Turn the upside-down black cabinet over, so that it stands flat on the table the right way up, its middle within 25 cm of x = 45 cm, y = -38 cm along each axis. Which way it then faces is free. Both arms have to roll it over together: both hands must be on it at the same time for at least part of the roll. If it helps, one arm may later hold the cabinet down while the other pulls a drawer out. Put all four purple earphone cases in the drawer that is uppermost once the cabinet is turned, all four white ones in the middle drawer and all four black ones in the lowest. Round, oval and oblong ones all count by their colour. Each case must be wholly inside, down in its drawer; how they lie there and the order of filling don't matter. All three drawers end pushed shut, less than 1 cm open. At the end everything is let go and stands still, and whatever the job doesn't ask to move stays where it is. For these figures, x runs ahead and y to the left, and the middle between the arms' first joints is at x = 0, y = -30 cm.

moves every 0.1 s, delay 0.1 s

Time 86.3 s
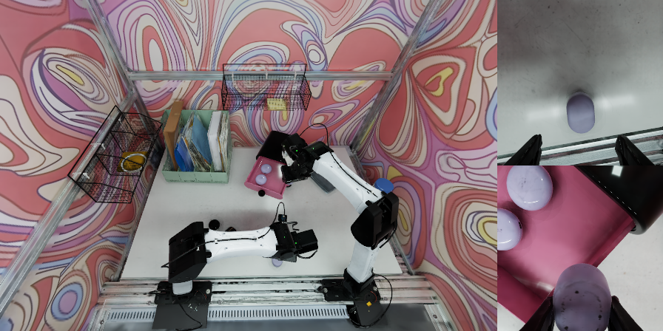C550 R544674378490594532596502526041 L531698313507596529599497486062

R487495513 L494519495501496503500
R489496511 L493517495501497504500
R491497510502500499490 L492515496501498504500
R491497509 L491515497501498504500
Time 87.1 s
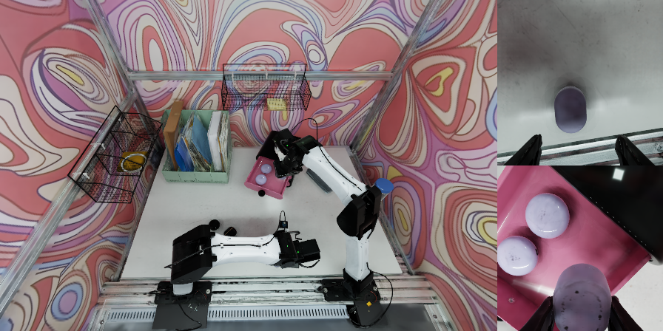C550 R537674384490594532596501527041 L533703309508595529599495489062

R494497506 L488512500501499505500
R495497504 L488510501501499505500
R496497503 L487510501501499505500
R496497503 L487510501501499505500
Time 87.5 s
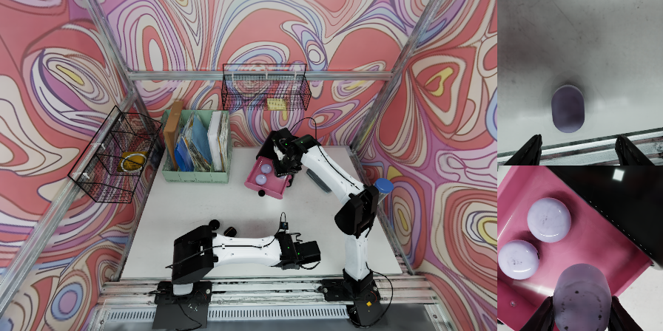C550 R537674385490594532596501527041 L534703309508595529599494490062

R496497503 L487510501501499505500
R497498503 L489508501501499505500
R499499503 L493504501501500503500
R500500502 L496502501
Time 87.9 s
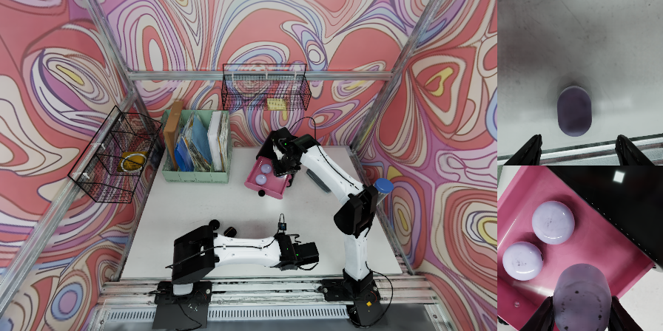C550 R536673385489594533596501527041 L532705309506595530599497490062

R500500502 L496501500
L498500500
hold
hold
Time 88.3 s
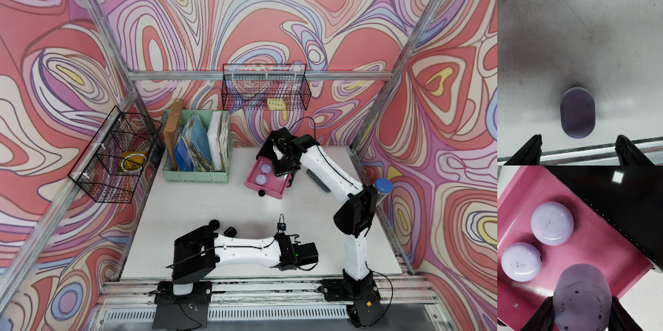C550 R536673386490594533596501527041 L531706309505595531600498490062

hold
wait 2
R501501506498501500490 L499513501498498500500
R502502511497502500490 L498527503497495501500
R503508513495503500490 L499534504496495500500
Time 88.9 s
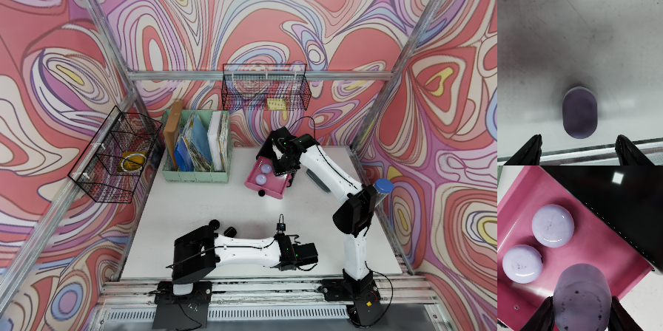C550 R535673387490593534596501527041 L530707309503595530600499490062

R505515511493503499490 L503534504496495499500
R507522507493502499490 L507524504497496496500
R506525504494502499490 L510516503497497495500
R504523500495501500490 L509510502497498495462
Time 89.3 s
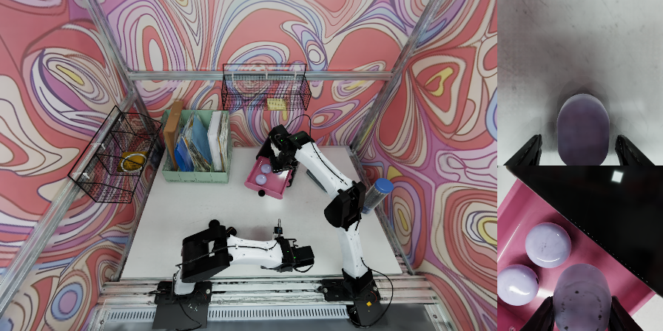C550 R535676392491595532597500525041 L528717310499596529600503493062

R502522502497500501490 L508507501497498496462
R501519503 L505504501497499496481
R501516504 L505504501497499497485
R502509504499501502514 L507491498498499496485
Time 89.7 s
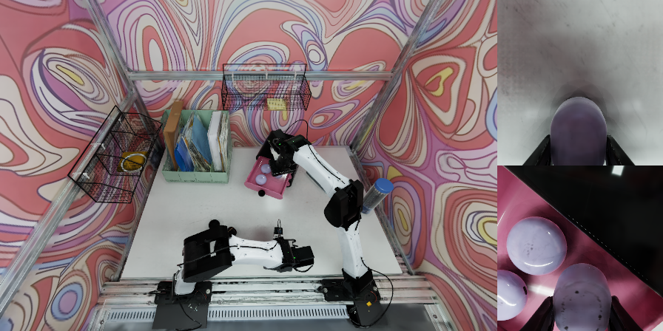C550 R535683392493595529597500525041 L529718310500596529600502493041

R502507503499501501512 L509477496498499495485
R504495499499501501509 L509461493498499495490
R505484495 L509446491498499494490
R507471490499500501500 L503428496498499494490
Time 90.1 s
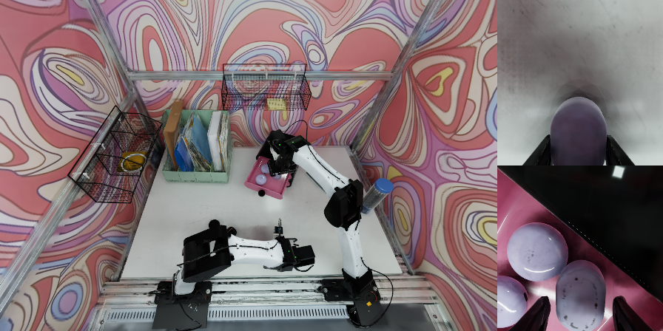C550 R534682393492595530597500525052 L529715310499596529600503493041

R508463486500499501500 L494420499498500495490
R515469481499498501500 L487426505498501496490
R521473479500498500500 L483437507498503497490
R525471477502497501500 L481447511498505498490
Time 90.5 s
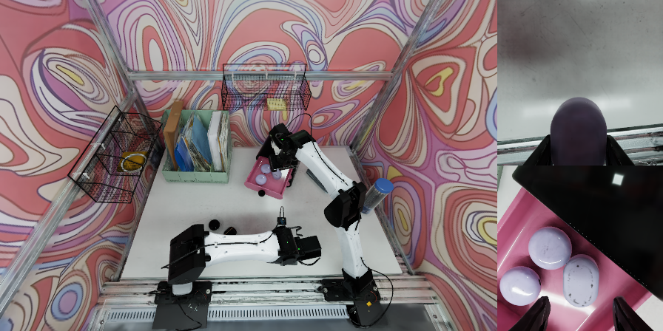C550 R535674392490594533597501526052 L530694310505595530600497493041

R521472481503497502500 L486461508498505498490
R529463478507496504507 L488454517499507496490
R536458474510494505507 L488445526500509494490
R541461470511494505512 L490445536500509493490
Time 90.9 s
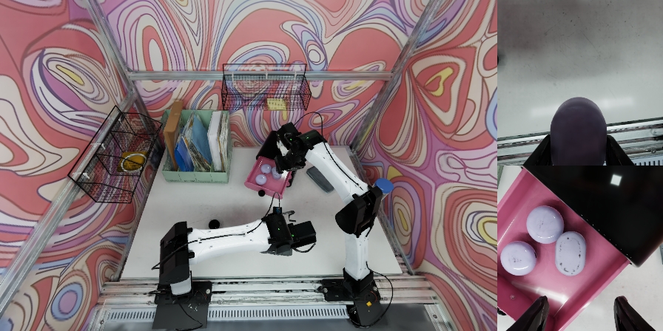C550 R541668385490593534596500528056 L525683315504596529599499489041

R539459473513494506508 L492450538501510494490
R534466476513494506505 L494461535500511496490
R521480485508495504500 L498474521499510497490
R522487485507495504507 L501482524499510497490
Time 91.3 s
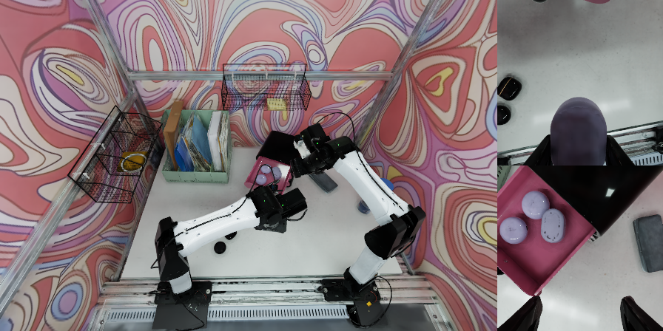C550 R554656376485588544595500531066 L521670329509595531599495485041

R524489483508494504507 L504487529499510498490
R532489475508494504500 L506485538500510497490
R524483480509495505500 L506485532501508496490
R523482481510495505500 L508488531501508496490
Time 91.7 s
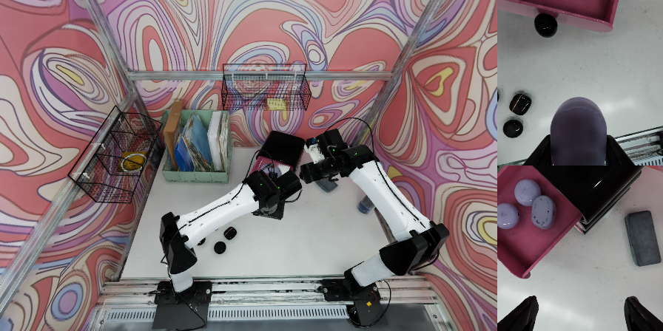C550 R563655370483586548594500534072 L520667339510595530598497479041

R524489480510494505500 L509490533501509496490
R531496475509494504500 L512492542501509496490
R522494480508495504500 L509493535501508496490
R517491482509494504500 L510496534501508496490
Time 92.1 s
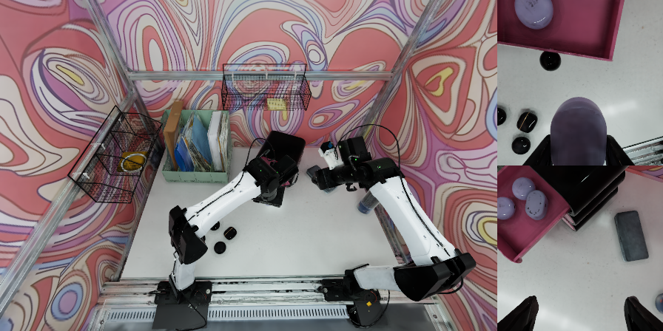C550 R572652364480582554594500535072 L521667350511595530597497474041

R515494484508494504500 L512497534502509496490
R520498481507494504500 L515498541502510496490
R516497484506495504500 L512498534502508496490
R509495486506494503500 L511502533502508497490
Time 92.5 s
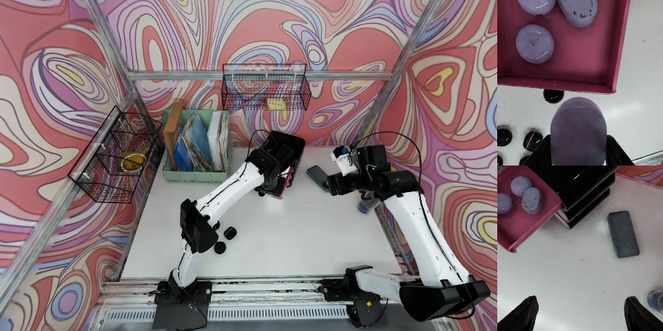C550 R580651359477577559593500536072 L523668361511595530595498469041

R504497489505494503500 L512504533502509497490
R505500489504495503500 L515505537503509496490
R504500491504496502500 L514513536503508496490
R500498493503496502500 L513518529502507497490
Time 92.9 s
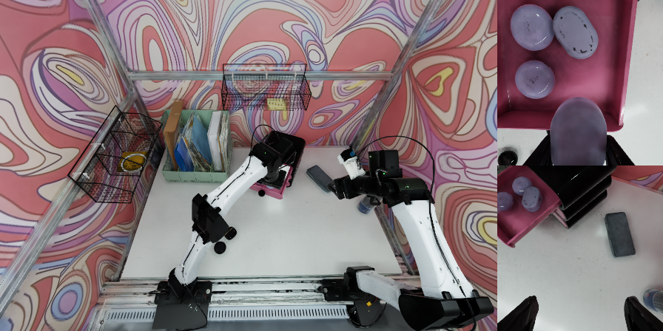C550 R583650356475575561593500538072 L525673371512595530593500463041

R496498495503496502500 L513519519502506496490
R497499496502497502500 L514518514503504494490
R497499497502498502500 L513517511504503493490
R498499497502498502500 L513510511505502492490
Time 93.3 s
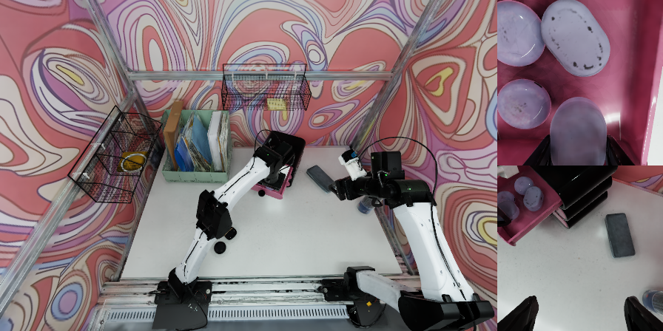C550 R583650355474575561592500539072 L525684375508596526591504459041

R498499497502499502500 L514493512507502490490
R499499498 L513493510506502491490
L510492507504502492514
L509492506503502493513
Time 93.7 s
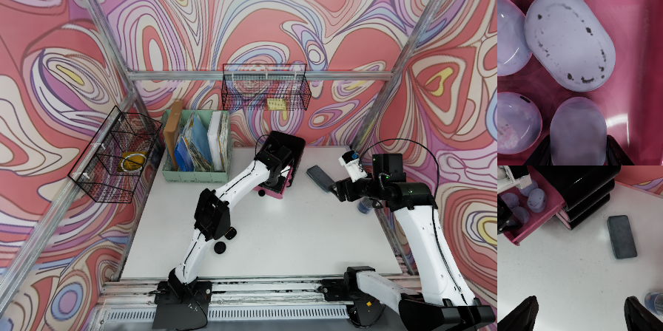C550 R582650354472573562592501540072 L527688376510595529591503459042

L508483505502502494510
L507473504502501494500
L506462503502501493500
L504459502502501494500
